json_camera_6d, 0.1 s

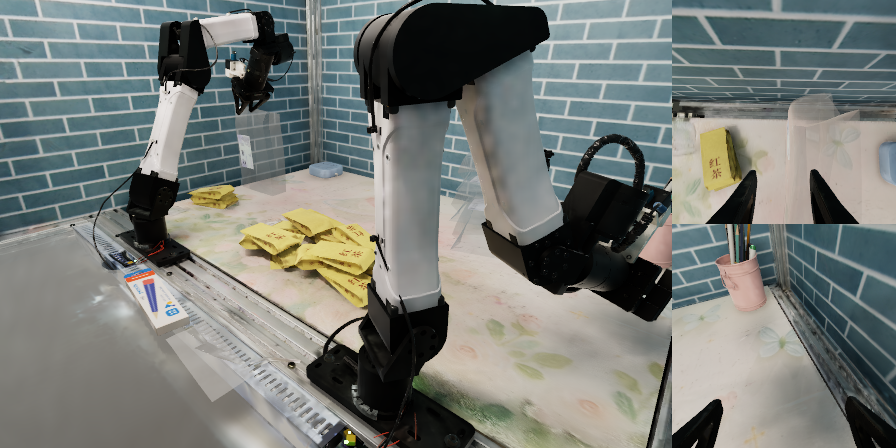R 411 71 560, 80 16 58, 48 42 -77, 92. L -256 -324 1124, -41 58 70, 68 -32 66, 41. Camera 377, 0 -92 -39
{"right": {"position": [0.411, 0.071, 0.560], "rotation": [0.371, -0.891, -0.261, 0.478, 0.425, -0.769], "gripper": 0.092}, "left": {"position": [-0.256, -0.324, 1.124], "rotation": [-0.613, -0.746, 0.262, 0.675, -0.321, 0.664], "gripper": 0.041}}

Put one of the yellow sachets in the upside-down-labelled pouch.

{"right": {"position": [0.411, 0.071, 0.560], "rotation": [0.371, -0.891, -0.261, 0.478, 0.424, -0.769], "gripper": 0.092}, "left": {"position": [-0.258, -0.354, 1.104], "rotation": [-0.675, -0.700, 0.233, 0.664, -0.439, 0.605], "gripper": 0.042}}
